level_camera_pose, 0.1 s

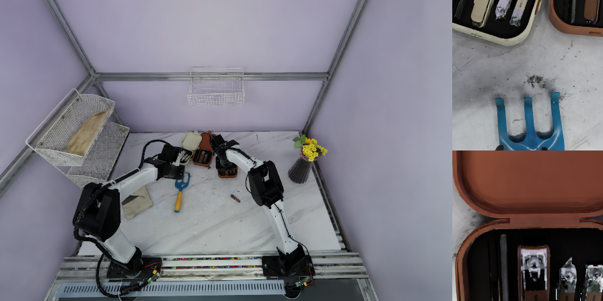R 0 850 574, 1 96 28, 100 -1 3, 17. L -238 800 508, 6 89 46, 99 0 -14, 24. Camera 883, 0 78 63, 100 0 0
R500712393501596528600499503017 L441700377506589546599500486024

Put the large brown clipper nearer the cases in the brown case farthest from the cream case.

R500711394500596529600499503000 L441700377507589546599500486023
